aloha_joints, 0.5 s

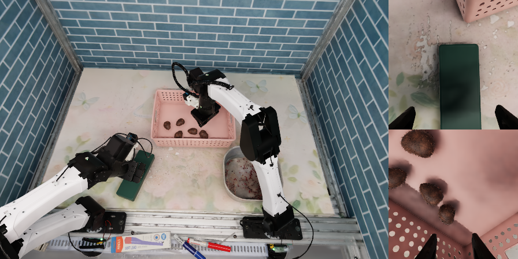R joints 32 131 119 -76 1 -14, 385 -63 88, 3 1 -100, 72 -69 2, 41. L joints -35 51 31 -43 -7 -15, 184 199 82, 42 -16 -89, -32 -95 1, 92. Camera -143 -18 877, 53 -1 -85, 3 -100 2
[-0.610, 0.895, 0.534, -0.758, -0.114, -0.256, 1.00, 0.563, 2.282, 2.072, -1.324, 0.011, -0.242, 0.44]

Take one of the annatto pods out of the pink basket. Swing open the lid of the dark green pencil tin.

[-0.649, 0.897, 0.554, -0.792, -0.150, -0.308, 1.00, 0.582, 2.307, 2.093, -1.369, 0.005, -0.239, 0.43]
